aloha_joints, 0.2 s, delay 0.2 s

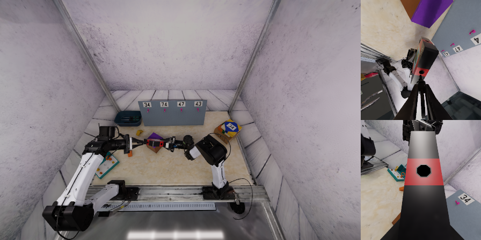R joints 37 114 41 79 -48 -31, 277 61 180, 9 99 8, 79 -12 60, 30. L joints 0 56 56 -54 53 -104, 221 171 271, 36 -80 -49, 89 14 43, 11. Camera -142 -67 893, 66 0 -75, 0 -100 0
[-0.007, 0.969, 0.975, -0.939, 0.917, -1.819, 0.13, 0.654, 1.987, 0.715, 1.387, -0.830, -0.543, 0.34]

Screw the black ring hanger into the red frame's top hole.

[-0.009, 0.965, 0.972, -0.923, 0.895, -1.845, 0.00, 0.654, 1.987, 0.715, 1.387, -0.830, -0.542, 0.00]
